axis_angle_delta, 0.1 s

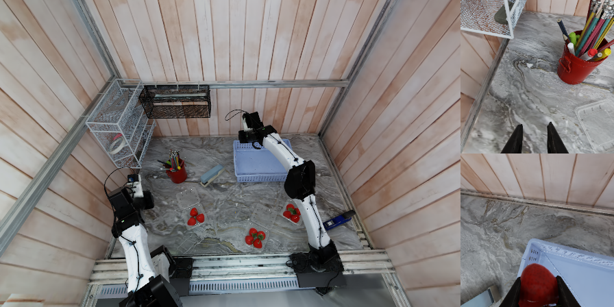R 580 -39 169, 62 29 -73, 25 -95 -16, 33. L 261 408 172, 80 13 -59, 17 -99 0, 26. Camera -125 51 900, 63 -2 -78, -3 -100 -1

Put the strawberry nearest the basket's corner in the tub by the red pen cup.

right position: -6.8 6.2 3.4; rotation: -0.09 0.11 0.99 12.6; gripper: 3.0
left position: 0.0 0.0 0.0; rotation: -0.64 0.71 -0.28 0.1; gripper: 2.5
